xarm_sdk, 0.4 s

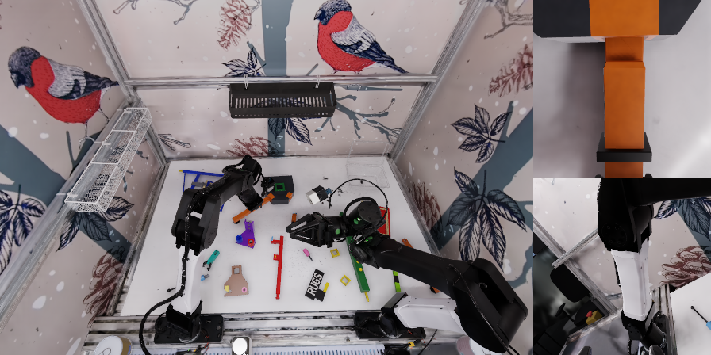R 171 -4 305, -15 98 11, 76 18 -63, 30. L 430 111 42, 17 -19 -97, -80 -59 -2, 18. Camera -126 65 876, 65 -1 -76, -2 -100 -1
right.set_servo_cartesian([171.3, -4.0, 304.8, -80.5, -50.5, 1.2])
right.set_gripper_position(282)
left.set_servo_cartesian([430.4, 111.1, 42.2, -178.7, -14.5, -53.9])
left.set_gripper_position(167)

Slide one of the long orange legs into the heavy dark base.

right.set_servo_cartesian([171.1, -4.1, 304.9, -80.5, -50.5, 1.3])
right.set_gripper_position(287)
left.set_servo_cartesian([432.5, 109.3, 38.1, -178.8, -14.5, -53.2])
left.set_gripper_position(0)
